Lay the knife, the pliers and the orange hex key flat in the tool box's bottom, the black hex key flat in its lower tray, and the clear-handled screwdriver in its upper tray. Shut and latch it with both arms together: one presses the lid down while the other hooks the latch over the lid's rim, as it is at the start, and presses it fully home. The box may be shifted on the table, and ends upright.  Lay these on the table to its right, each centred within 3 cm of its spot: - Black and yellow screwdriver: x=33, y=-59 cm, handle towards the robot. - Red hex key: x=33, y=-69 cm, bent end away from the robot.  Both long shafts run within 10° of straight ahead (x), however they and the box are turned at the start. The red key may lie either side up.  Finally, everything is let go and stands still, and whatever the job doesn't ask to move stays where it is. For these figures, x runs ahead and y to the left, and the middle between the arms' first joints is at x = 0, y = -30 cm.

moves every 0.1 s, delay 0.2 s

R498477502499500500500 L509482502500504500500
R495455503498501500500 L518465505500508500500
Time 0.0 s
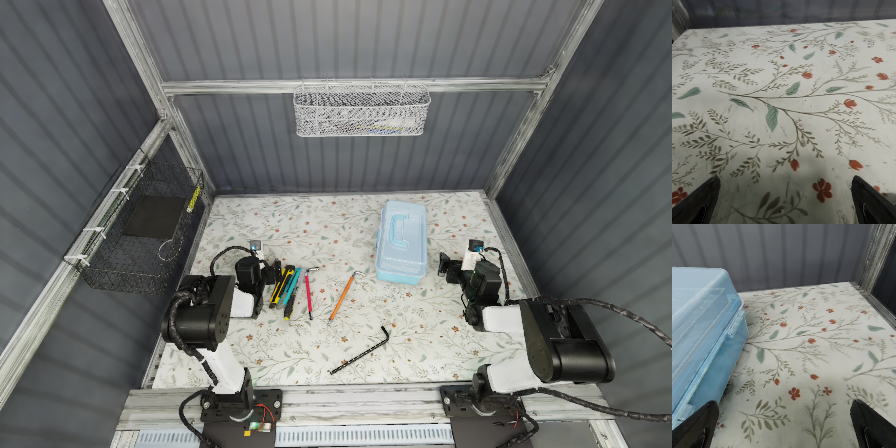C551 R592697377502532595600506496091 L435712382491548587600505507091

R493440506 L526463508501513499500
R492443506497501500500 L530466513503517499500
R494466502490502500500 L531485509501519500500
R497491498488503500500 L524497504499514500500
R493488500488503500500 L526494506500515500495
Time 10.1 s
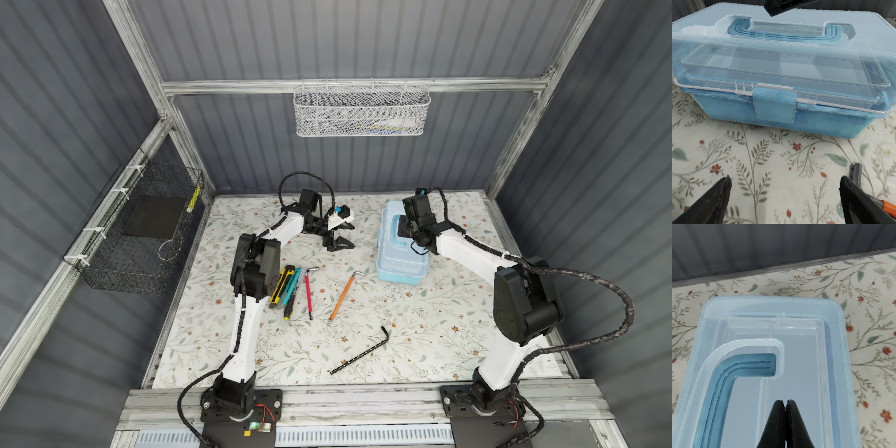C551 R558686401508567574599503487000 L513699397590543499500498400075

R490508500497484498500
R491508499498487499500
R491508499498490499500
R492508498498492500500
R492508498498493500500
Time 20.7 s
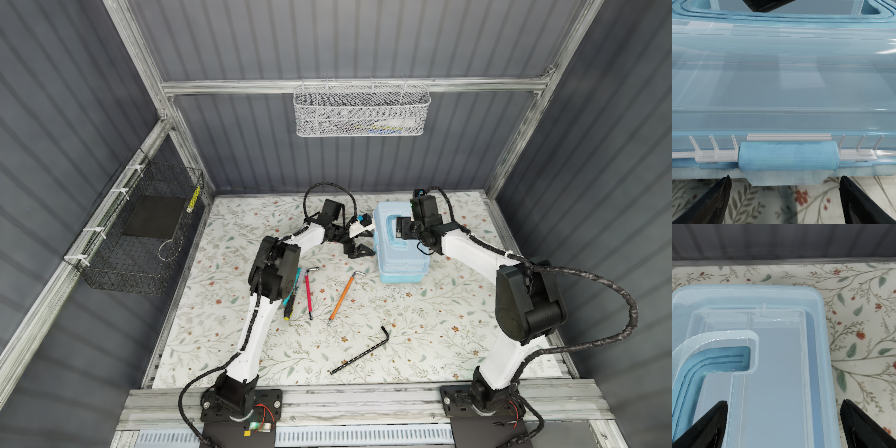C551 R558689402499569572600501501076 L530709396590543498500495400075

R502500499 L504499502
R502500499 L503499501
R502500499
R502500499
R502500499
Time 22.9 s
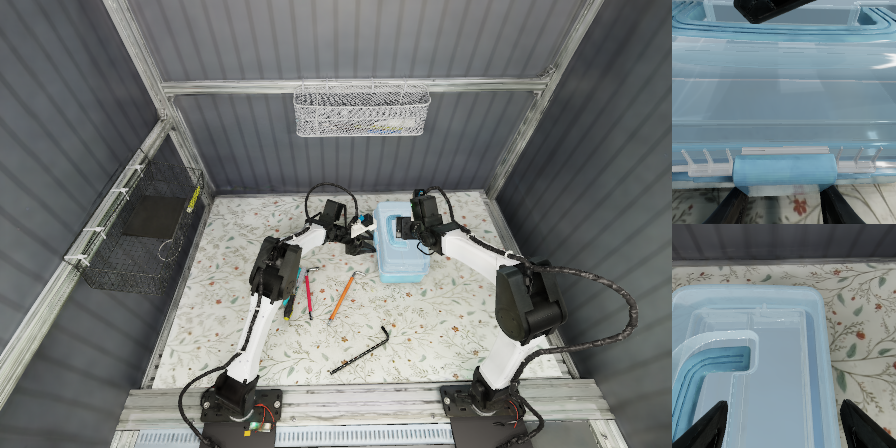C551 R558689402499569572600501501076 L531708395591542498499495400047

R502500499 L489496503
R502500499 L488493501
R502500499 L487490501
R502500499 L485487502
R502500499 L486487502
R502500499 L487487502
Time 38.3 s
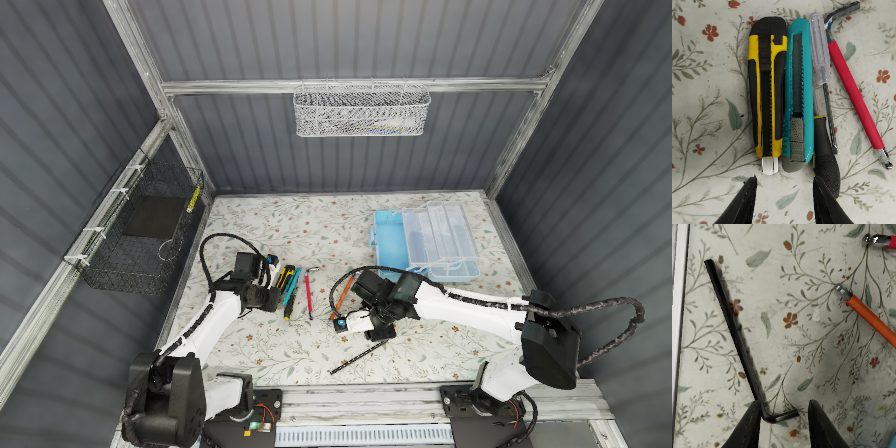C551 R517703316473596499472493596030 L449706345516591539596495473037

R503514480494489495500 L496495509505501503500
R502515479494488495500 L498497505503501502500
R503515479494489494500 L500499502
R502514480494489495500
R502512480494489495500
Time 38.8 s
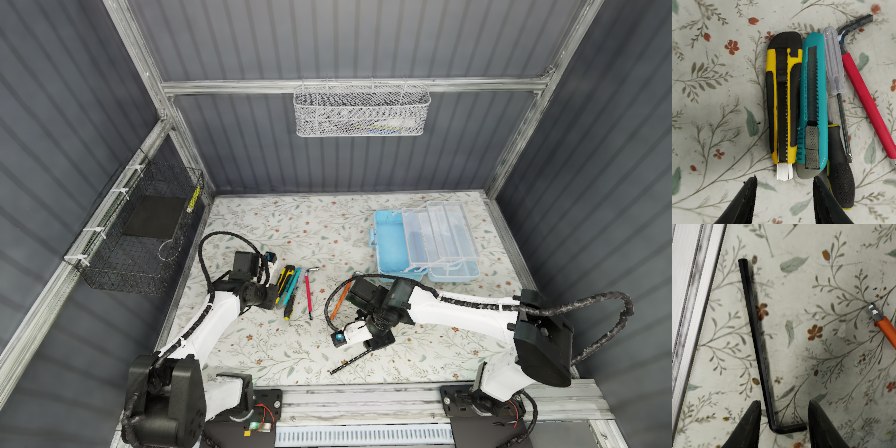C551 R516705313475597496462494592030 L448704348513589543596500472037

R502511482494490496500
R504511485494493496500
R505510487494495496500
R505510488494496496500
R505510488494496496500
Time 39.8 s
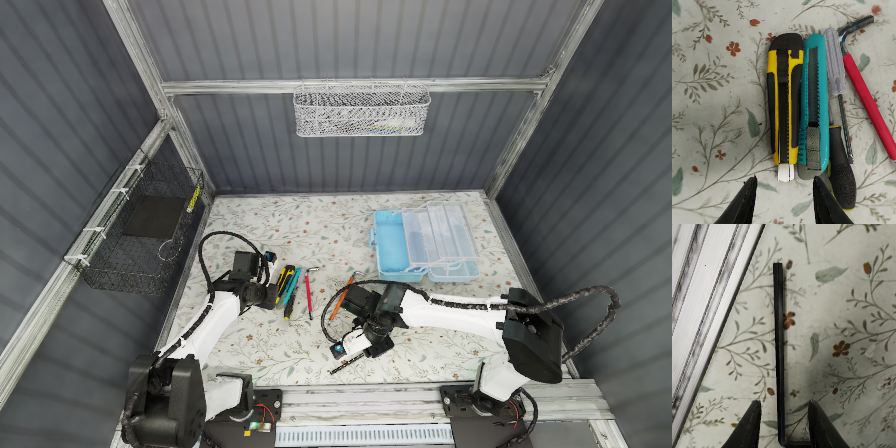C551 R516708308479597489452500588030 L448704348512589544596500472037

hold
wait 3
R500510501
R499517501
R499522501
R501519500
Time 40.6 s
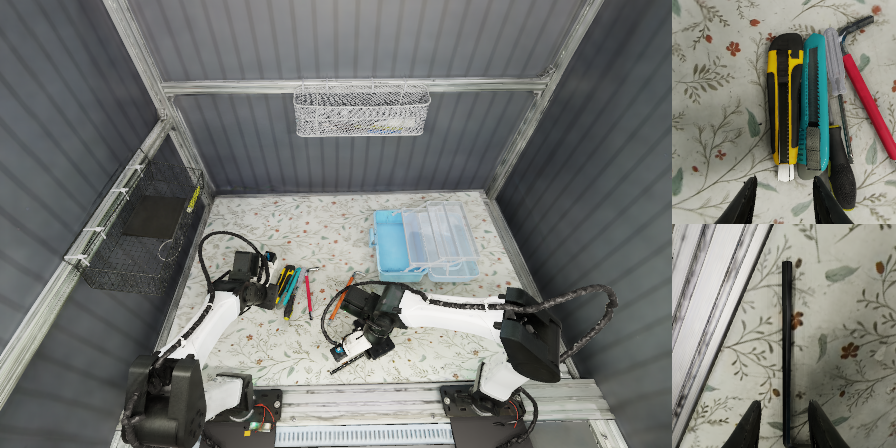C551 R516709307480597488452501587030 L448704348512589544596500472037

R500516501
R499513501
R500514501
R502515500
R502514500
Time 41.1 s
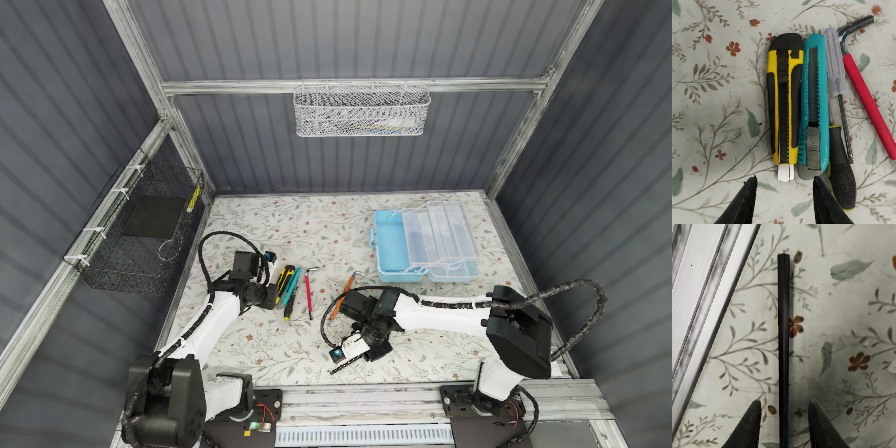C551 R515714307480597488452501587030 L448704348512589544596500472037

R501514500
R501514501
R502511500
R502508500
R502505500
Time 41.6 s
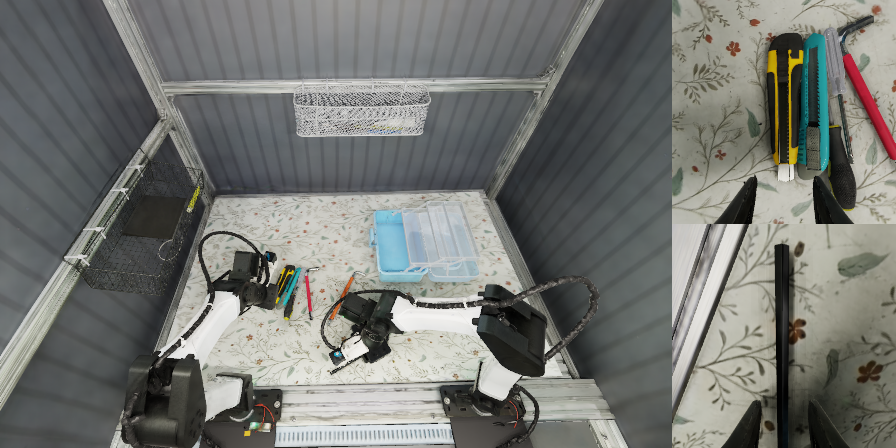C551 R515719307481597488452502587030 L448704348512589544596500472037

R503504500
R503505499
R503505499
R503504500
R502502500
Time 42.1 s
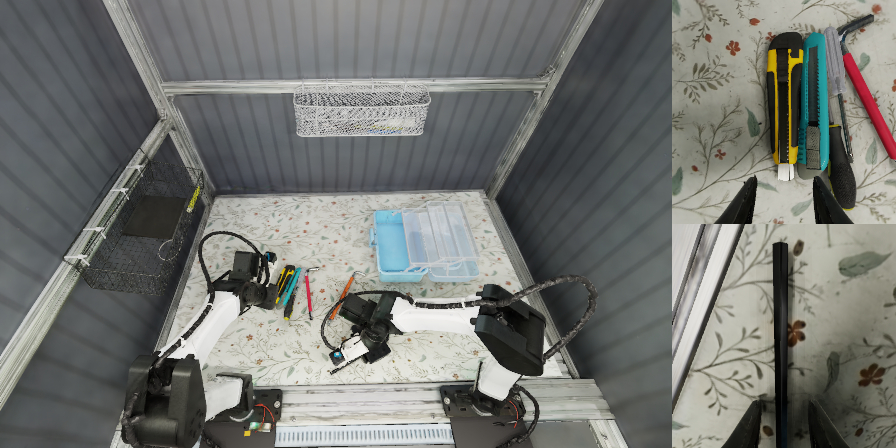C551 R515719307480597488452501588030 L448704348512589543596500472037

hold
hold
hold
hold
R501500501500501500470
R501500501500501500470
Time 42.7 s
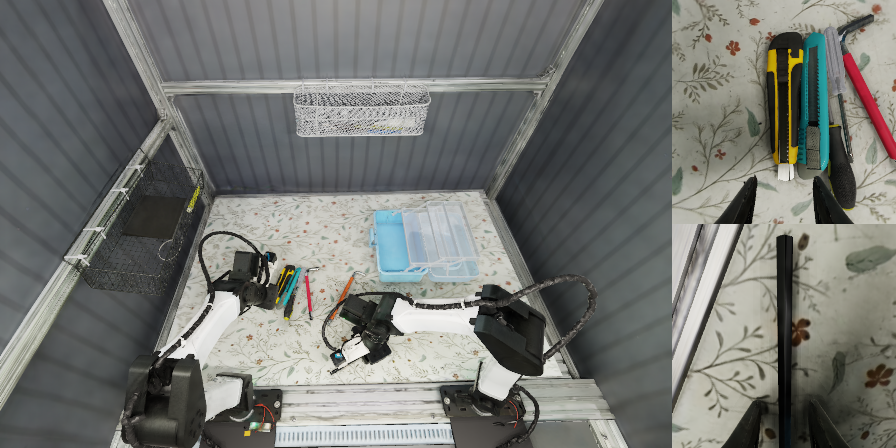C551 R516720307480597488452501588030 L448704348512589543596500472037

R500500501500501500489
R502500500500501499492
R502500500500501500492
R502500500500501499492
R502485500
R502470500
R504456508500506500492
R504445518502511503492
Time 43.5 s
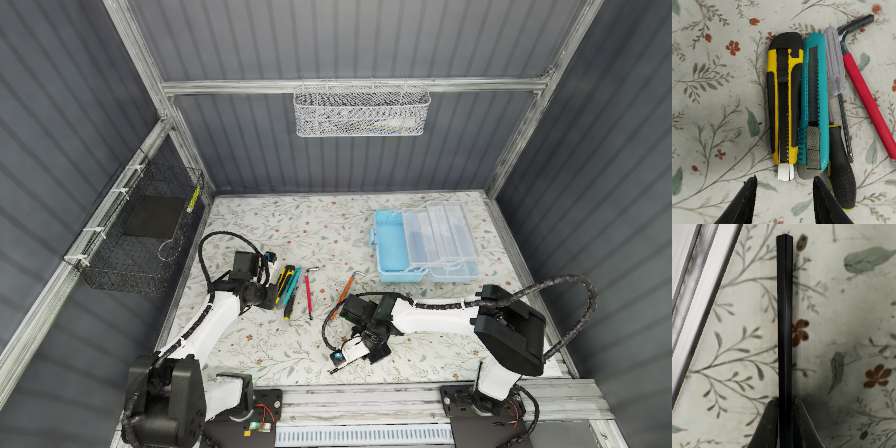C551 R517719307482597487452503587009 L448704348512589543596500472037

R507450528502518503492
R514460534502523502492
R518469536501526500492
R518471535501527500492
R515468537502527502492
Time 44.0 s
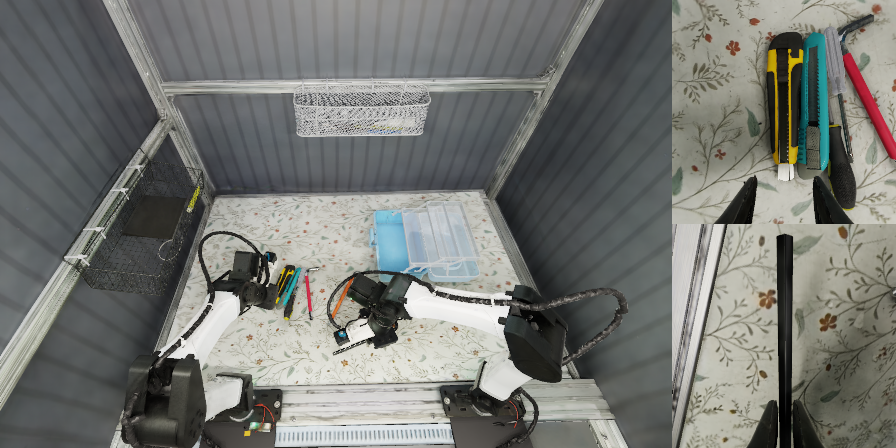C551 R520706314480597490467503594009 L448704348512589543596500472037

R514466538503527503492
R514466539504527503492
R515466538504527503492
R515467539504527502492
R516467539504528502492
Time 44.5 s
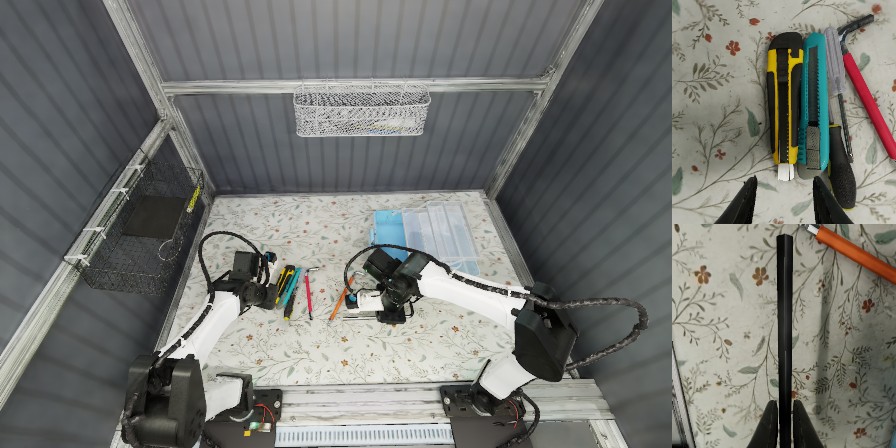C551 R529699329479598497504504600009 L448704348512589543596500472037

R516469539504528502492
R516473539503528502492
R517477538503528501492
R517481539503528501492
R517484539502528500492
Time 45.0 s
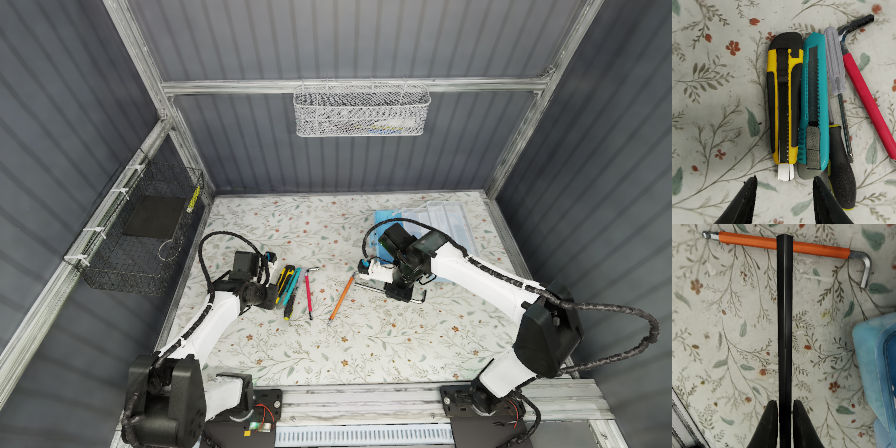C551 R535691342479598505535502594009 L448704348512589543596500472037

R517485540502528501492
R517485542503528501492
R517486541504528501492
R517487542504528500492
R518489542504528500492
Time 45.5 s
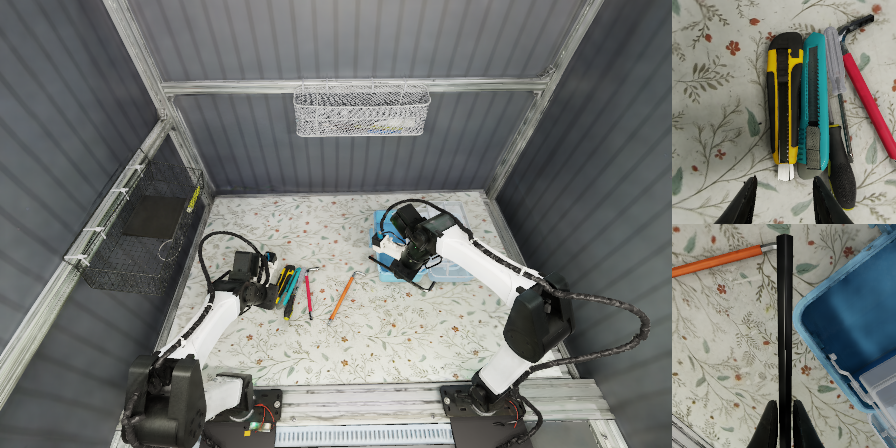C551 R542688355483598511564503577009 L448704348512589543596500472037

R518490543504529500492
R519492542504529500492
R519492542504529501492
R520492542505529501492
R520492543505529500492
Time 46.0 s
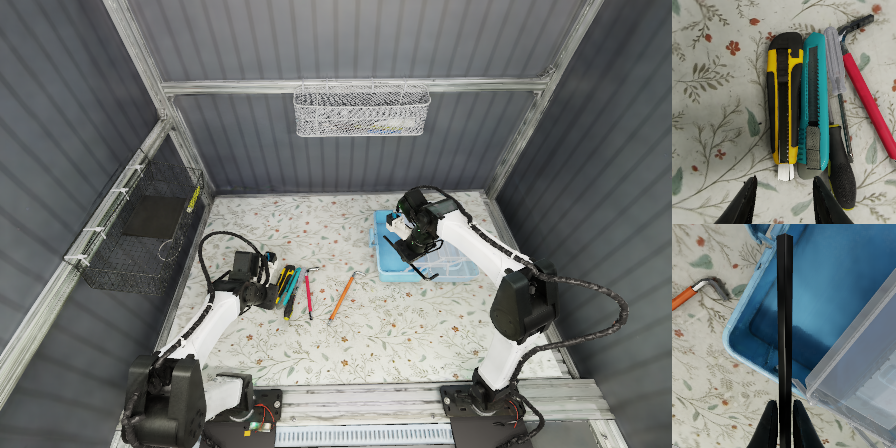C551 R550689371489598516588502548009 L448704348512589543596500472037

R520492543505529500492
R519492541505528500492
R518492535504525499492
R516491530504522499492
R511490521504515499492
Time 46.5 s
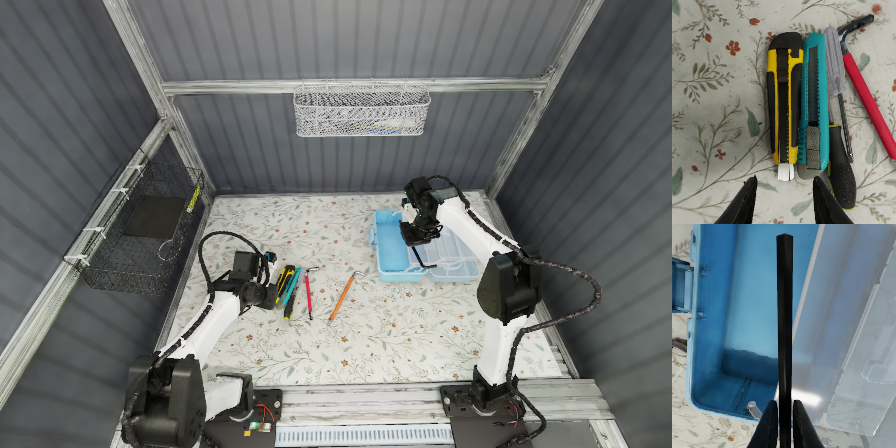C551 R557690385495598518599502517009 L448704348512589543596500472037

R510490518504513499492
R510490517504512499492
R509491519505511499492
R510492519505511499492
R509491517505510499492
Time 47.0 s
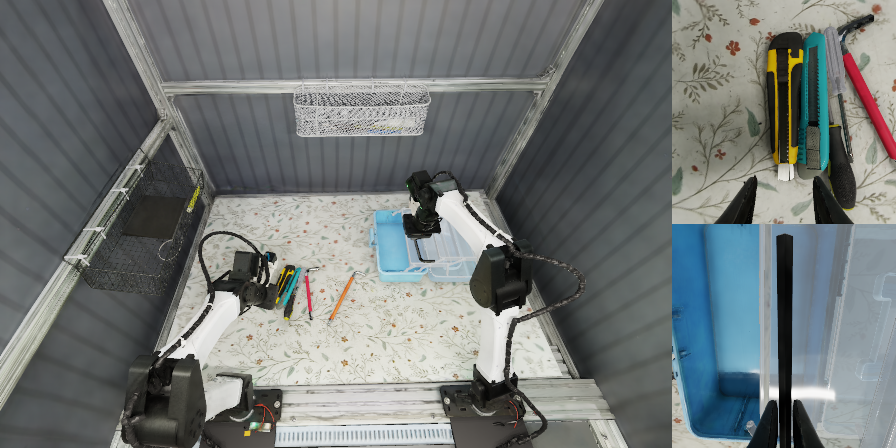C551 R559690390498598518600501502009 L448704348512589543596500472037

R509490518505509499492
R509490518505509499492
R508491516505508499492
R507491513505506499492
R506491510505504498492
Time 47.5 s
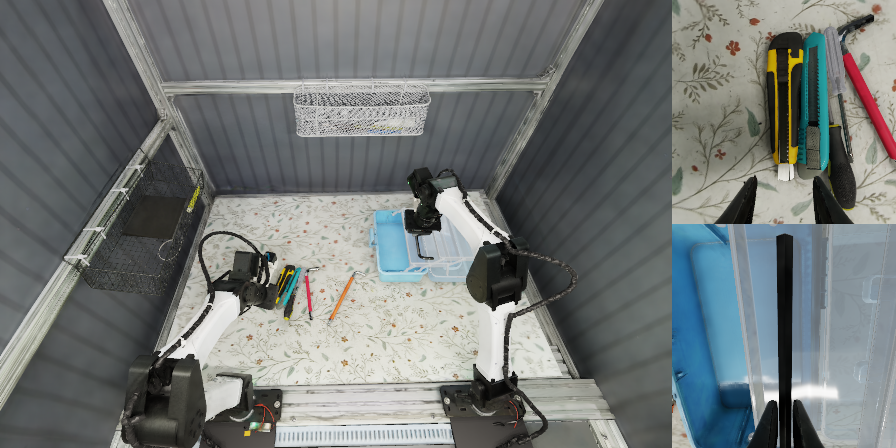C551 R561690393500598518600501494009 L448704348512589543596500472037

R505490510505503499492
R504490510505503499492
R504490510505503499492
R503491509504502499492
R503494506503501499492
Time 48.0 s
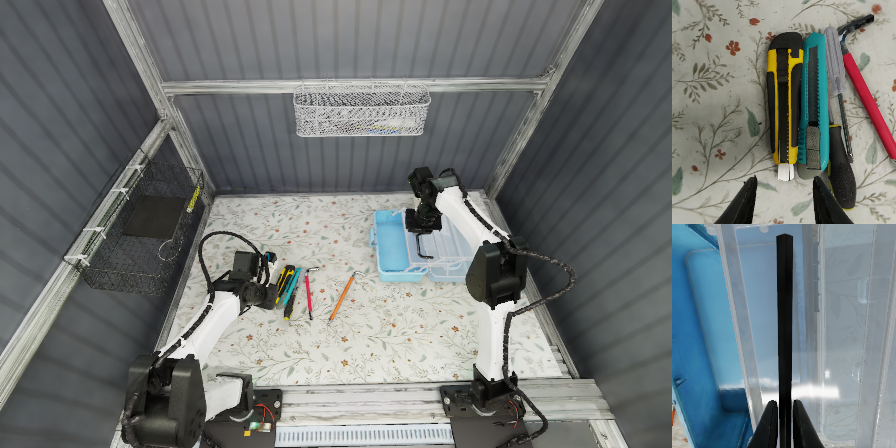C551 R562690394501598519600501491009 L448704348512589543596500472037

R502498504
hold
hold
hold
hold
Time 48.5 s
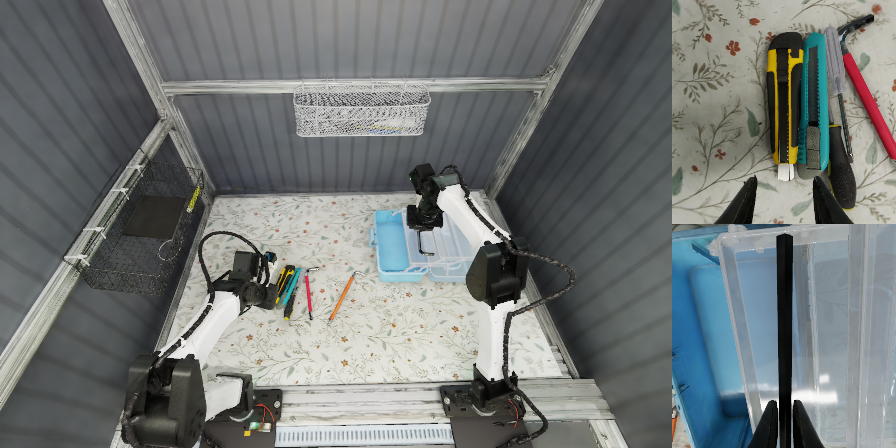C551 R563688395502598522599500489009 L448704348512589543596500472037

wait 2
R500508503
R502516505
R502517504
R502522501
R500520500
R499519500
R500513500
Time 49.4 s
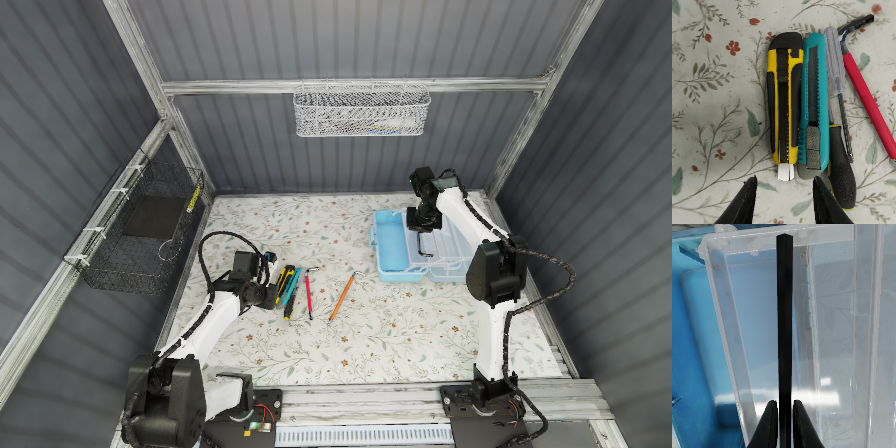C551 R564693397502597523599500489009 L448704348512589543596500472037

R499511500
R500512499
R500513498
R500512498
R500512498
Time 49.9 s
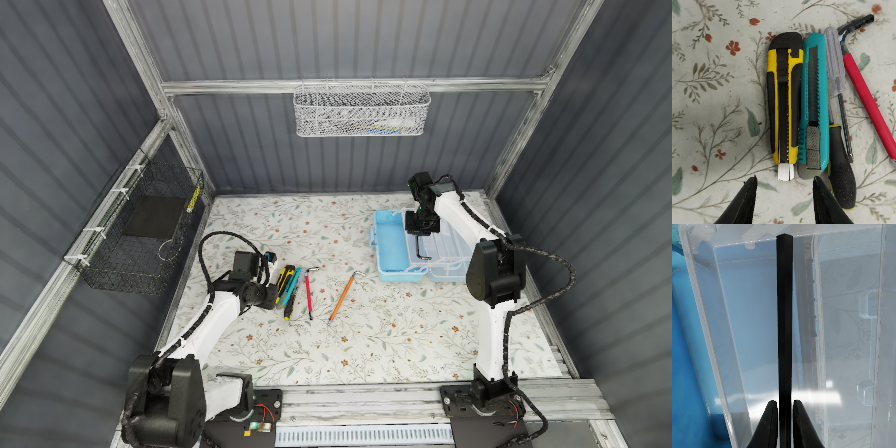C551 R563697397502597523599500489009 L448704348512589543596500472037

R500510498
R500508498
R500504498
R500504498
R500504497
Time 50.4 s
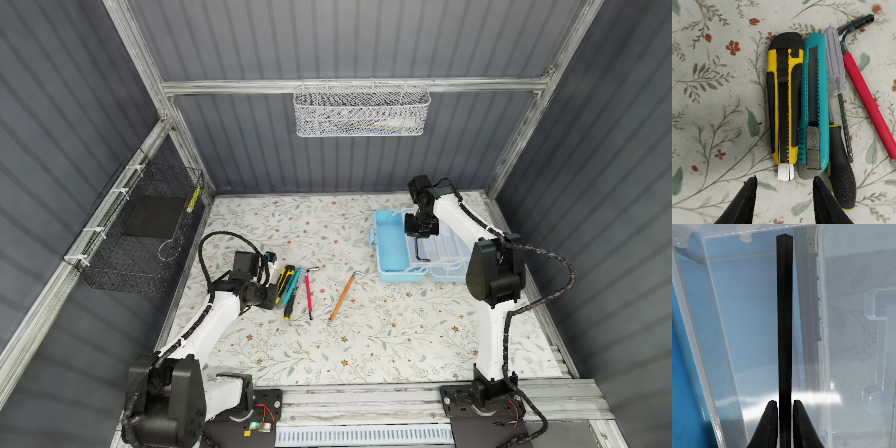C551 R563700398502597523599501489009 L448704348512589543596500472037

R501504497
R501504497
R500503497
R501503496
R501502496
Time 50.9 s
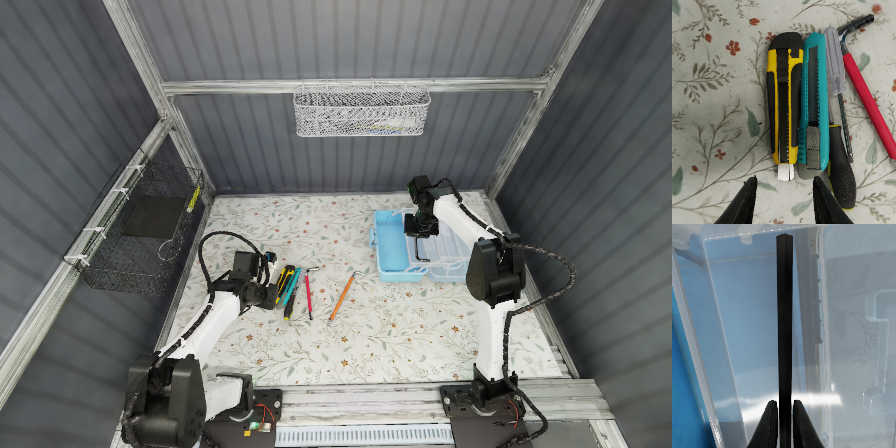C551 R563700398502597524599501489009 L448704348512589543596500472037

R501502496499499500514 L495506493500500500504
R501502496498499500510 L489511485
R501502496498500500508 L486518479500501500508
R501502495 L486521476500501500506
R501487495 L493521485
R501472495 L498521493502503499500
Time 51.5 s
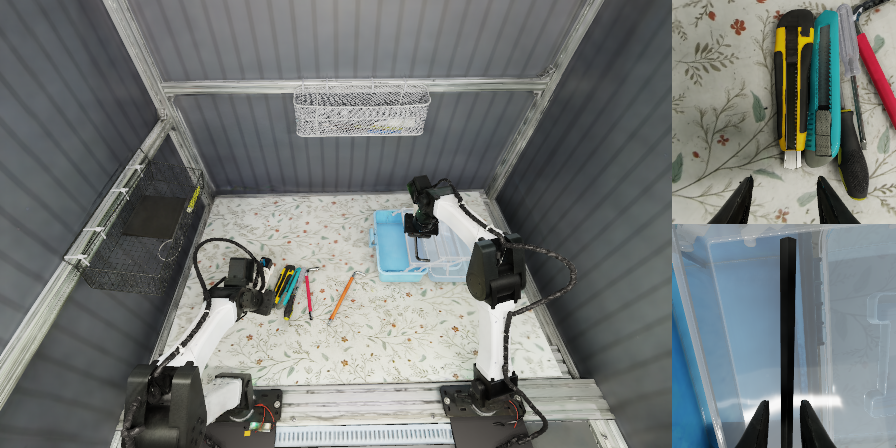C551 R563700398501597524599501489019 L443708342511590542597500474045

R501468497 L500517499503503499500
R501460499501500500500 L500517501503502499500
R502461495501500500500 L501518502
R503459493 L501519501
R506454492503499500510 L501514501
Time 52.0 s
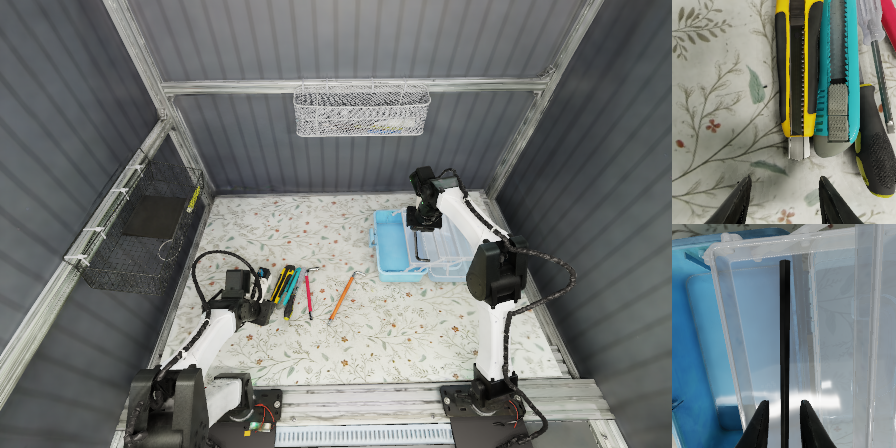C551 R563690398502597524599501489019 L443714340512590543596500473045

R509451490505498500510 L501508501
R512451486505498500506 L501505501
R509455488506498500500 L501505499
R516460484507497501500 L501506497
R523471476507495500500 L501506497
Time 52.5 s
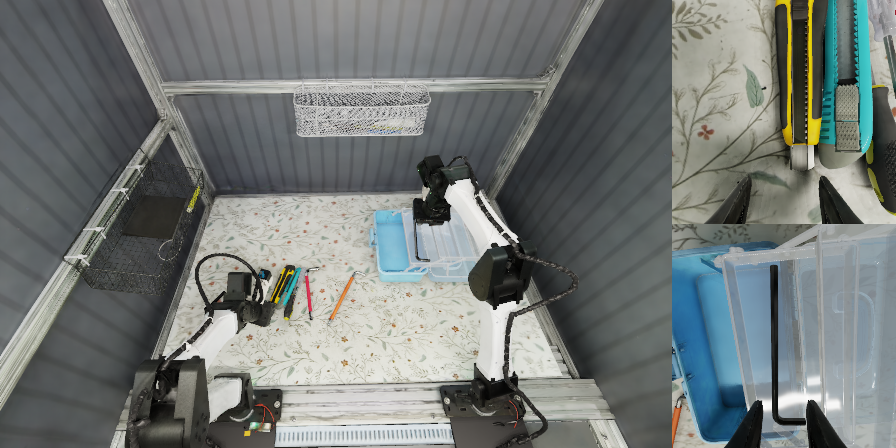C551 R567678395502597525600501490028 L443717341512589544596501473045

R529479472506495500500 L501506497
R520481483507495501500 L500503499
R511486493509495502500
R506494496509494502500
R506499494508495502500
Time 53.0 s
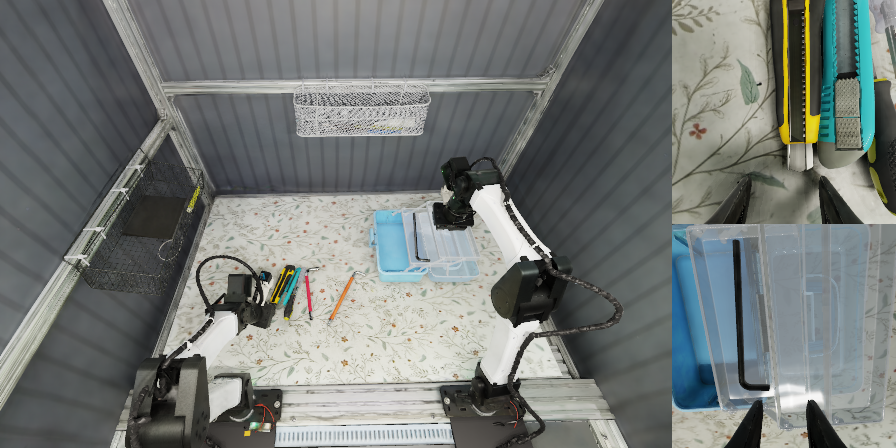C551 R578673385503596526600499492028 L443718341513589544596500472045

R505495498509495502500
R504490502510496502500
R501489504510497502500
R500489503509497503500
R500490502508497503500
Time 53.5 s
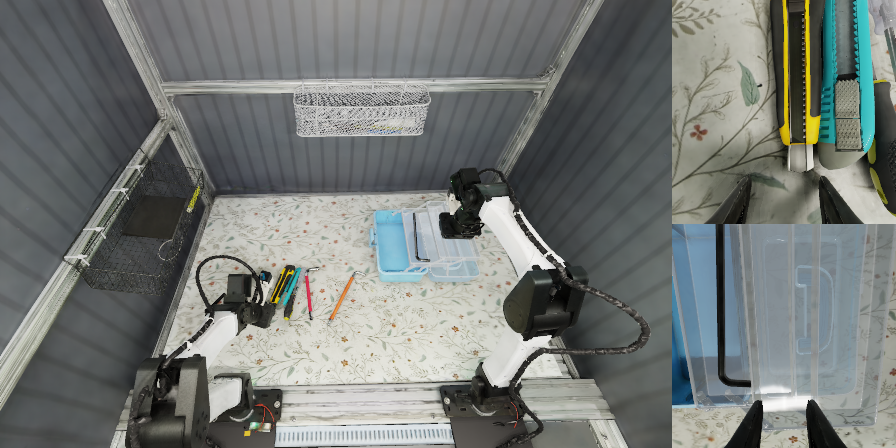C551 R582678380503596529600498497028 L443718341513589544596500472045

R501490502508498503500
R501490502508498502500
R499488503507498502500
R497486505507498502500
R496486506506498502500
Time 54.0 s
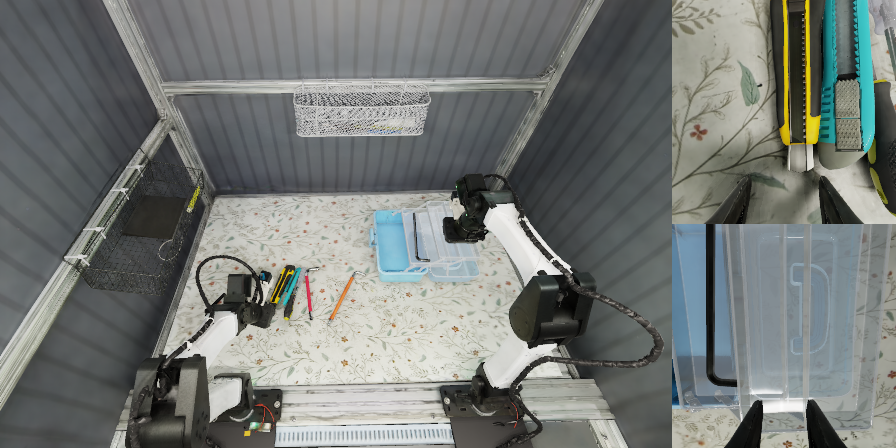C551 R584679379502595530600498498028 L443718341513589544596500472045

R496486505506499502500
R496486505506499503500
R496486505506499503500
R496487504505499502500
R497491503504499501500
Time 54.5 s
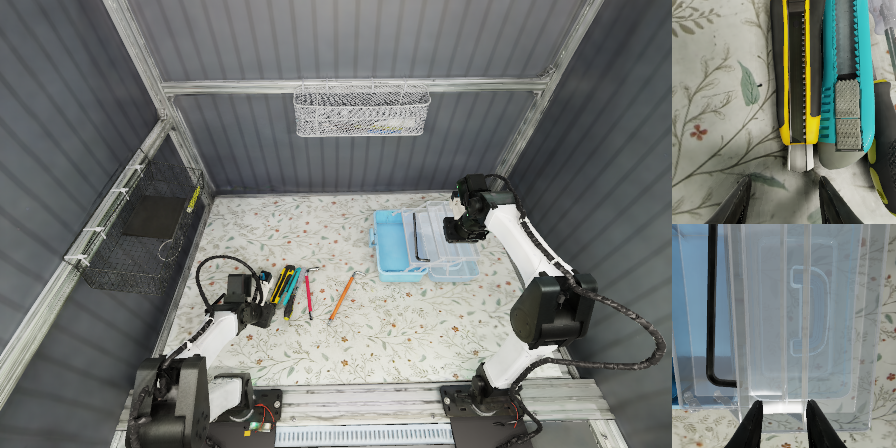C551 R584679379502595532600499499028 L443718341513589544596500472045

R498495503
R498497503
R499498502
hold
hold
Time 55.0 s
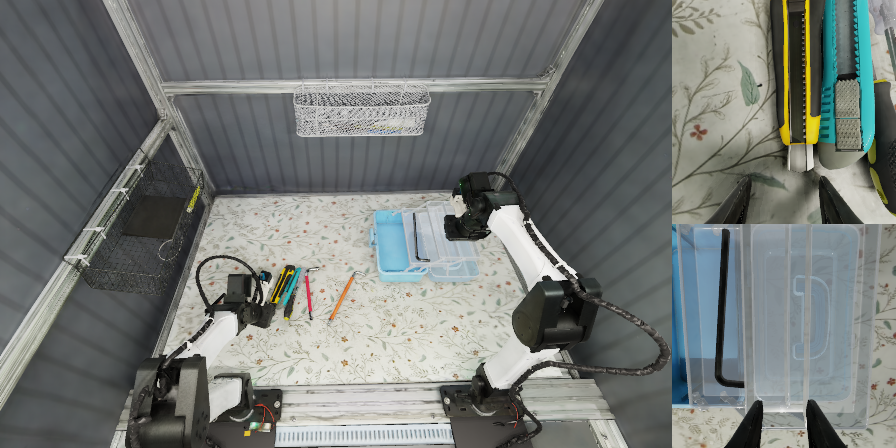C551 R584676380500593536600500500028 L443718341513589544596500472045

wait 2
L501500503
L501500507
L502500510
L502498514
L502497512
L501498509
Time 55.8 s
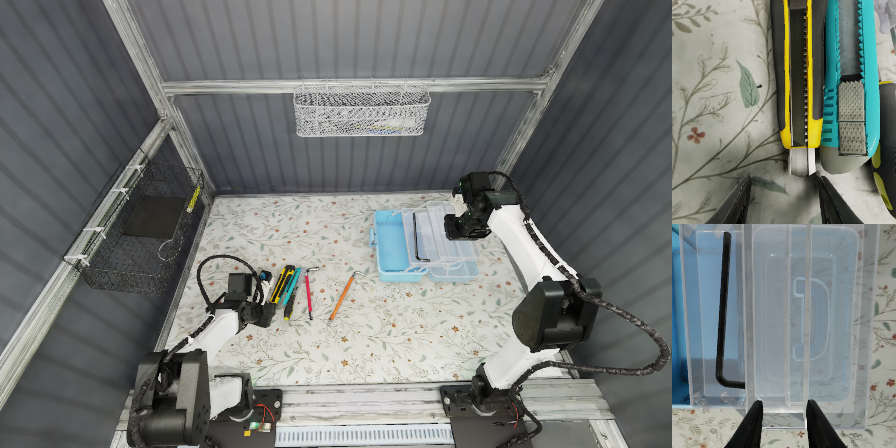C551 R584676380500593536600500500028 L443719342513589543596500472046

L497498507500501500500
L492498508500503500500
L494498507500503500500
L493498506501504500500
L494498505501505501500
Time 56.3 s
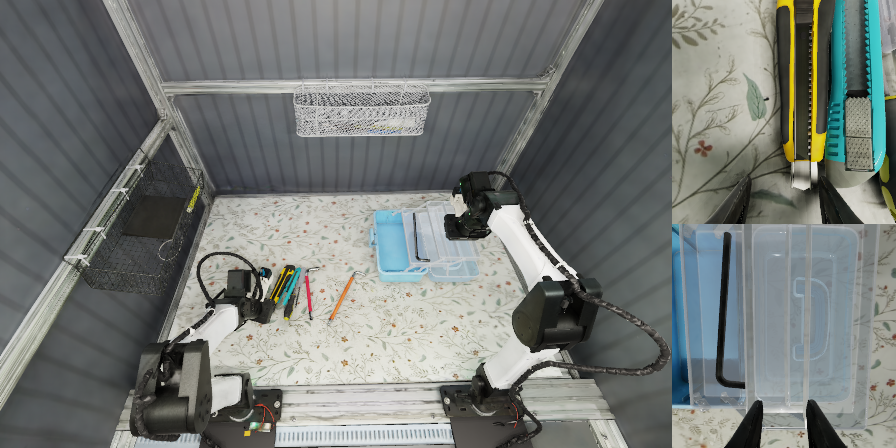C551 R584676380500593536600500500028 L442719344514589543596499472046

L492498505500504501500
L491498506500504501500
L491498506500504501500
L492498505500505501500
L495498504500504501500
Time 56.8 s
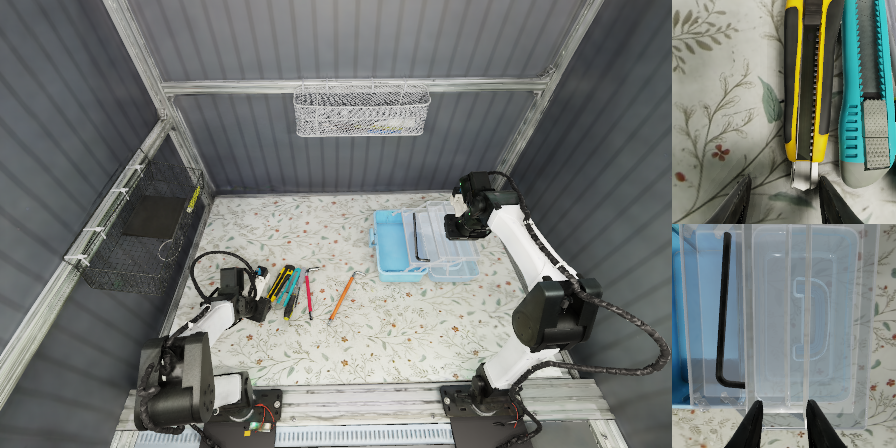C551 R584676380500593536600500500028 L438719346516589543595499468046

L498498503500503501500
L499498502
L499498502
L500498502
L500498502
